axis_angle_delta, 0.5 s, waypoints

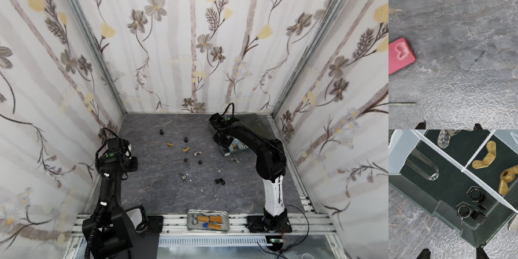R 403 -116 101, 24 -15 -96, -60 -80 -3, 35. L 237 376 137, 37 5 -93, 17 -98 1, 40. Camera -130 69 884, 63 -1 -77, 0 -100 2

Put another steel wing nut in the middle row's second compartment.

right position: -10.0 13.4 -1.1; rotation: 0.12 0.14 0.98 42.6; gripper: 3.4
left position: 0.0 0.0 0.0; gripper: 4.0
